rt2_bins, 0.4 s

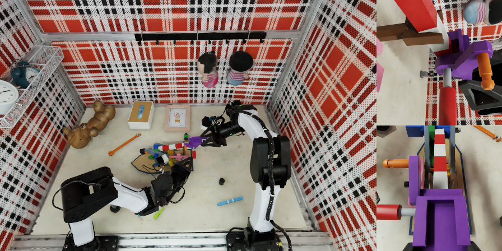R 372 -133 171, -4 82 -56, 100 5 0, 40. L 281 -70 146, 84 -54 -11, 1 -18 98, 26. Camera -133 -64 879, 64 0 -77, -1 -100 -1

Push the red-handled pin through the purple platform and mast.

0 128 128 128 128 128 128 255 128 128 129 128 128 128 185
